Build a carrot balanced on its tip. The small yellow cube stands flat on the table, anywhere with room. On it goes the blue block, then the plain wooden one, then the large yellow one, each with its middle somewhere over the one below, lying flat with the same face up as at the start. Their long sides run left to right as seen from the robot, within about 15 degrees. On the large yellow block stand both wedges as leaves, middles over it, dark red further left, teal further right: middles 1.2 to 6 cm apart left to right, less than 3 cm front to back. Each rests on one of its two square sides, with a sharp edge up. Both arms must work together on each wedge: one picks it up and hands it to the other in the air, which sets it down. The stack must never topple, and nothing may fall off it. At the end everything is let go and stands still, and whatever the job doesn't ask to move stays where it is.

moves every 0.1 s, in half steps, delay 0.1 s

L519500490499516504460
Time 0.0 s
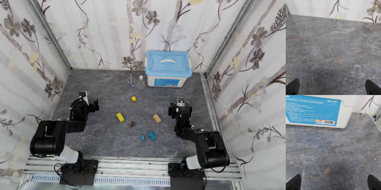C557 R572722370511543590599489493094 L422722381501543591600493502094

L538500482498532512460
L561500470497544516465
L576494465499552517485
L586490463499556517493
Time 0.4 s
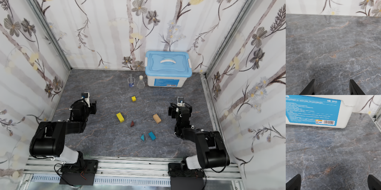C557 R572722370511543590599489493094 L428723378512545589599498488041

L592492459497560519500
L591498456497560519500
L590500452496560520500
L590502452496560520500
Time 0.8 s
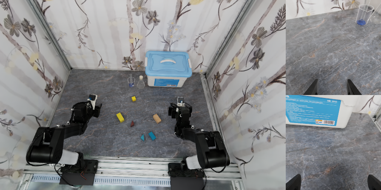C557 R572722370511543590599489493094 L440723372531548582592506461041

L588502451496560520500
L587498455497560519500
L586490460499560517500
L586484463501560517500
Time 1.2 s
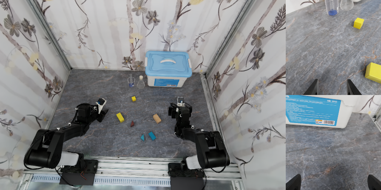C557 R572722370511543590599489493094 L453725365548555568577511437041

L586484460501560517500
L586488457500558516500
L585490454500558516500
L583492454497558516500
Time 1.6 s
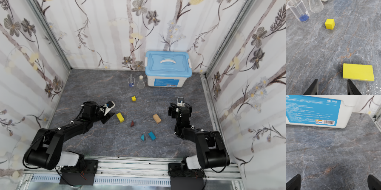C557 R572722370511543590599489493094 L465724360560560553556517419041

L581498453496558517500
L580504452493558518500
L578506448493558518500
L576506446491558516500
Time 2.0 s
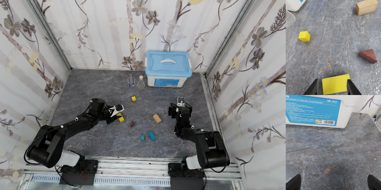C557 R572722370511543590599489493094 L478724354566566535530520407041

L576504446491558516500
L575504445491558516500
L573506444491558516500
L572506443490556518500
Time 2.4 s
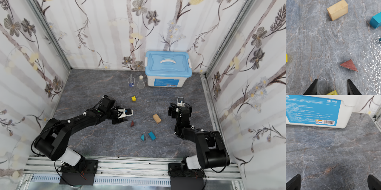C557 R572722370511543590599489493094 L490724348567572516501520402041

L570506441490556518500
L569506440490556518500
L564506439489556519500
L563506438487556518500
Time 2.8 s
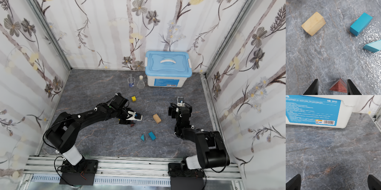C557 R572722370511543590599489493094 L503725343562579498473518405041

L561506436486558520500
L560506435486558520500
L554508436485554521500
L529506443486540517500
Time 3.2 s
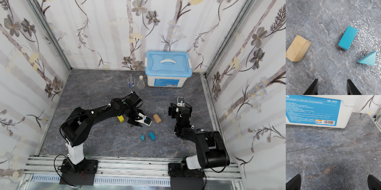C557 R572722370511543590599489493094 L515726337552584482447515416041

L519506446484536516500
L513504451484532516500
L520502457486530514500
L519504456487528513500
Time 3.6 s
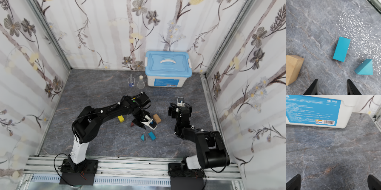C557 R572722370511543590599489493094 L521726334544586474434511425041

L506504458485520511500
L501504464485520511500
L501502467487520513500
L506502468488522511500
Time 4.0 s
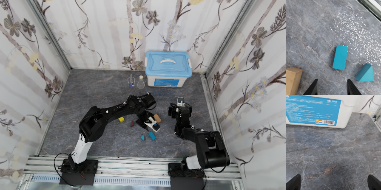C557 R572722370511543590599489493094 L524726332538587469428507431041

L505502465487524513500
L501504464487524513500
L496504468487518513500
L487504468488512511500
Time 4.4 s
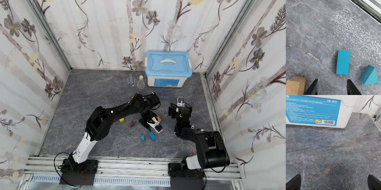C557 R572722370511543590599489493094 L527726331533588465421506439041

L485502472488508511500
L488502477488506508500
L491502479489504507500
L491504479489504507500
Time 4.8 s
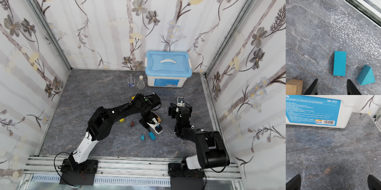C557 R572722370511543590599489493094 L526726329531588464420503441041

L493504481491502505500
L497500485493502502500
L501496490
L501496496
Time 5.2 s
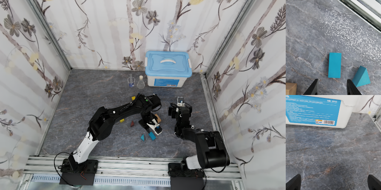C557 R572722370511543590599489493094 L525727327528588460419499441041

L501496498
hold
hold
hold
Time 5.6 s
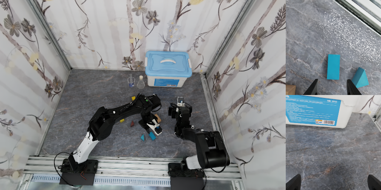C557 R572722370511543590599489493094 L525727327528587459419499442041

L503520497
L504538493500502500500
L504538493
L505542488
L507544488500502500500
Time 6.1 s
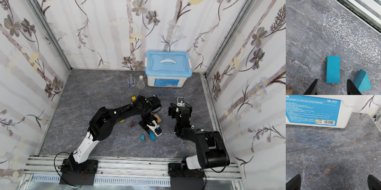C557 R572722370511543590599489493094 L526730326528587459418499442041

L506548487
L506542490502502501500
L505536494
L504532495
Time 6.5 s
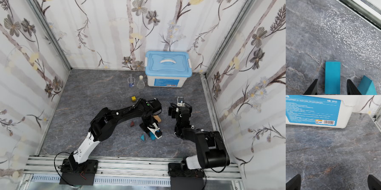C557 R572722370511543590599489493094 L527735324527587459417500444041

L502532494
L501536493500500503500
L499536492
L500532494
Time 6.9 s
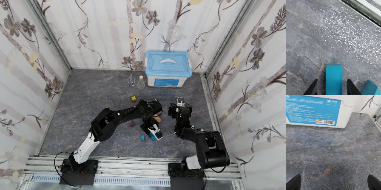C557 R572722370511543590599489493094 L528737323528587459416501445041

L497526497
L496520499
L496518499
L494518498
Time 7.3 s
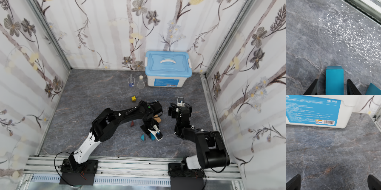C557 R572722370511543590599489493094 L528738323528587459416501445041

L494518498
L494514498
L497510500
L499504502
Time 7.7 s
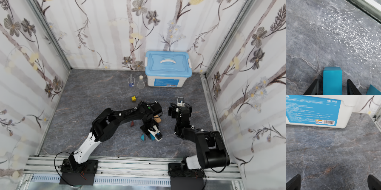C557 R572722370511543590599489493094 L527740322527587458417499445041

hold
hold
hold
L497502500502502501472
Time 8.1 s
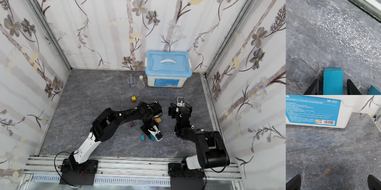C557 R572722370511543590599489493094 L528740323527587459417499444041

L497502500502502501472
L500500500500502500485
L498500499500502500490
L499500502500500500490
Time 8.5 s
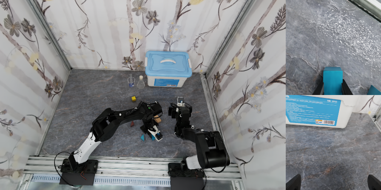C557 R572722370511543590599489493094 L528740323527587459417499444024

L499502502500500500490
L499482502500490500490
L499462502500478500490
L484448526500470500490
L472436549500466500490
L478434554504472495490
R488502495495510503500 L470434574505470494490
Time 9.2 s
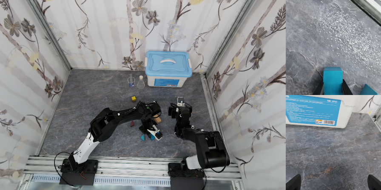C557 R572722370511543590599489493094 L524739325528587461424495435024

R476504488491520508500 L464436580505472494490
R470504486487528513500 L460442579505472494490
R469496484487534515500 L456444583505472494490
R476492482487540515500 L458438585506472492490
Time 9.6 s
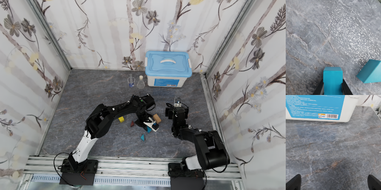C557 R566724369515549586599492488094 L518737337533588465434495425024

R480494478486542514500 L460436582506474492490
R481500473484544513500 L461432584508474491490
R483504470484546513500 L464430590509474489490
R484508469483544511500 L465432588508474491490
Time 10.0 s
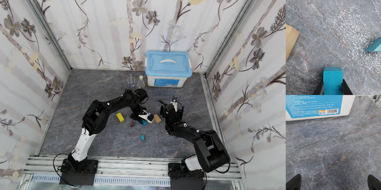C557 R559723367522555581597498475094 L512735347536588468443494418024

R484516466481544510500 L462434588508474491490
R484518463479544509500 L459440586506474492490
R484516463479542509500 L459452580504474495490
R482512462479544509500 L456460581503474497490
